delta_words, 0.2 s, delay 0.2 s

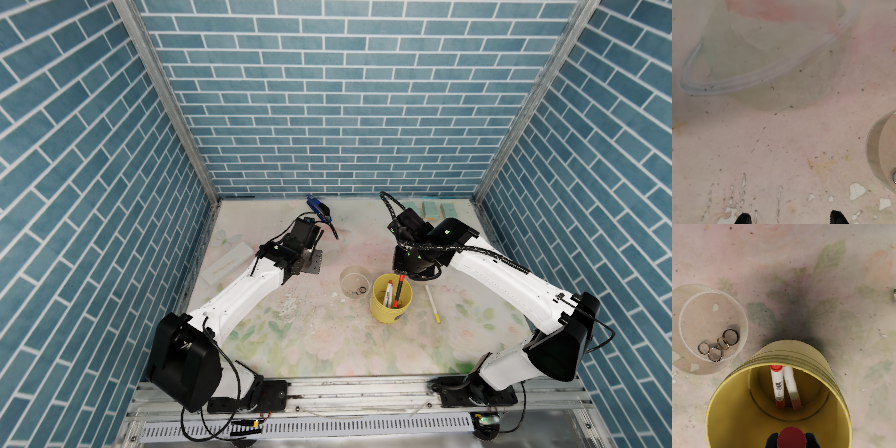R 198 662 391, -5 95 31, 98 11 -17, 11. L -71 701 446, 12 82 56, 98 -2 -19, 36. Camera 876, 1 77 64, 100 -1 0

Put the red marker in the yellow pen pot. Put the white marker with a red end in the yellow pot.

R left 19 down 39 near 1 tipaway 18 tipright 6 close 11 L left 119 down 4 away 34 tipaway 10 cw 1 open 14
